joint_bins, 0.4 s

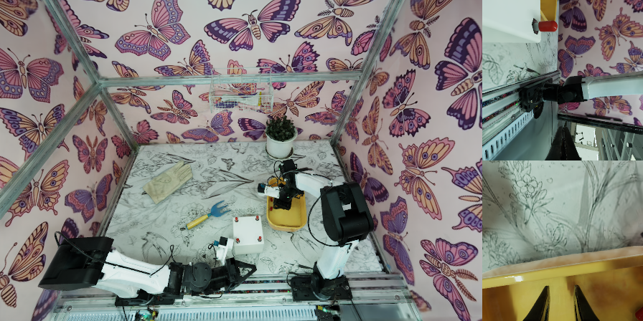R joints 13 102 63 -43 -15 -59, 318 -187 44, 7 29 -95, 96 -29 -2, 25. L joints -91 77 18 46 -15 -93, 37 -65 152, 25 -94 -23, 5 -22 97, 0. Camera -134 -38 874, 65 0 -76, -2 -100 -2

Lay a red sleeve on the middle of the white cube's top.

128 128 128 129 127 128 71 128 128 128 128 128 128 0
